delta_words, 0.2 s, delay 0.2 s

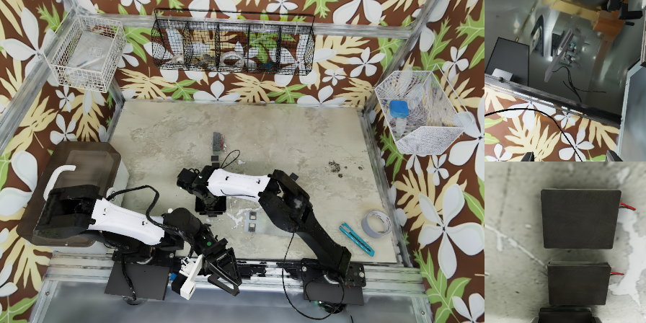R -92 910 344, -1 100 -1, 100 1 3, 28. L -4 652 75, 63 -16 -76, -10 95 -29, 43. Camera 926, 1 85 52, 100 -2 0

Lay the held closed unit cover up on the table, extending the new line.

R right 3 down 1 near 1 tipright 1 close 13 L right 0 open 1
